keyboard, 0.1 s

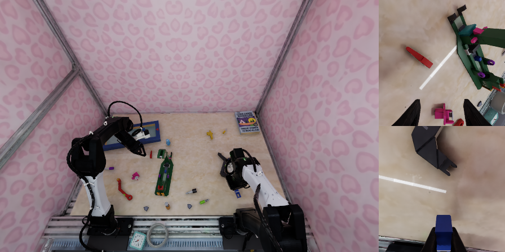R 217 818 283, 3 100 1, 96 -3 27, 18. L -289 797 465, 48 85 -21, 65 -50 -57, 56. Camera 884, -1 77 64, 100 2 0

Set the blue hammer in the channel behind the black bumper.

R> a14 r2 w1 i1 q4 x18 L> x1
